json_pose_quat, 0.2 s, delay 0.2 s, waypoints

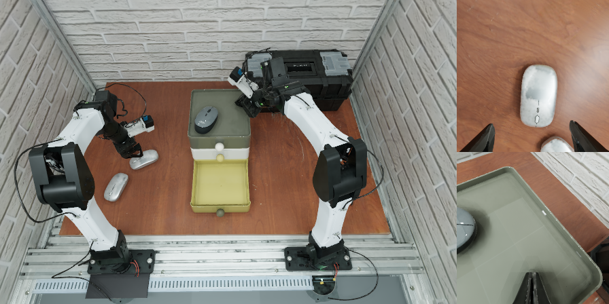R 458 -73 222, 44 61 -66, 83 -55 4, 0. L 371 300 95, 13 -21 -97, -86 -52 0, 75. Camera -141 -39 908, 51 1 -86, -1 -100 -2
{"right": {"position": [0.458, -0.073, 0.222], "rotation": [0.181, -0.798, -0.436, -0.374], "gripper": 0.000}, "left": {"position": [0.371, 0.300, 0.095], "rotation": [0.060, 0.864, -0.487, 0.111], "gripper": 0.075}}

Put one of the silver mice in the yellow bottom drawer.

{"right": {"position": [0.449, -0.066, 0.211], "rotation": [0.203, -0.801, -0.441, -0.350]}, "left": {"position": [0.369, 0.298, 0.095], "rotation": [0.067, 0.862, -0.489, 0.111], "gripper": 0.076}}
